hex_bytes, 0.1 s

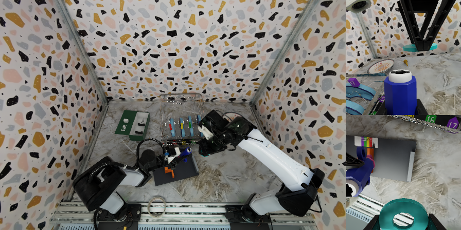R 159 630 322, -23 96 16, 92 16 35, 51. L 70 678 331, 95 -5 31, 32 20 -93, 28. Camera 870, 1 77 64, 100 -2 0

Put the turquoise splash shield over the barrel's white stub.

8617688828738517F2856800800800800800800D3C
